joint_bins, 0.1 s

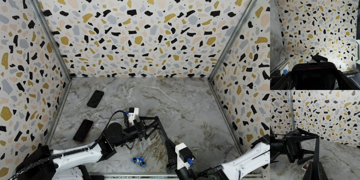R joints 113 51 36 11 91 2, 82 -78 318, 93 37 2, 37 -93 6, 9. L joints -55 69 29 46 14 -90, 184 -36 285, 35 -93 11, -7 9 99, 74. Camera -138 62 889, 65 -1 -76, 0 -100 1

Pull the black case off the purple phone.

128 128 128 128 129 128 0 128 128 128 128 128 128 176
